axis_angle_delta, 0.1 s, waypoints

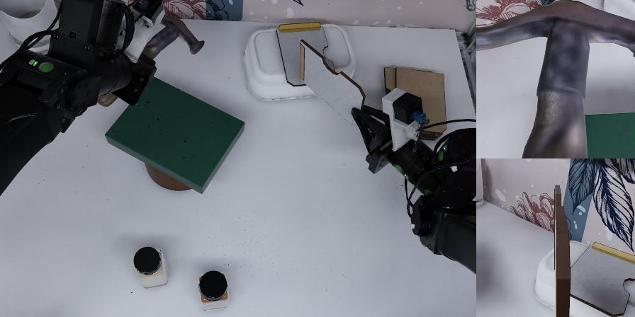R 406 -221 193, 79 61 -9, 62 -78 9, 5. L 454 144 246, 69 -20 -69, -47 -85 -23, 31. Camera -12 4 833, 45 -3 -89, 1 -100 4

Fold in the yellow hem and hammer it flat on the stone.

right position: 0.5 -1.0 -0.3; rotation: -0.82 -0.56 0.06 45.8; gripper: 0.0
left position: -0.3 0.0 0.2; rotation: -0.13 0.99 0.05 1.1; gripper: 0.1
